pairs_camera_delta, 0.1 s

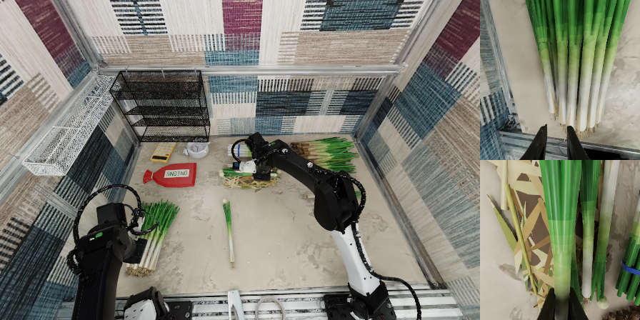R 82 59 901, -6 34 94, 8 -93 35, 13. L -342 285 660, -25 46 85, 96 24 15, 21. Camera 798, -1 -63 -78

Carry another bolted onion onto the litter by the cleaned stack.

R: position x=-7 y=-8 z=+6 rotation rx=+0.6 ry=-3.7 rz=-2.4 grip=-2 | L: rotation rx=-0.1 ry=+0.0 rz=+0.0 grip=+1
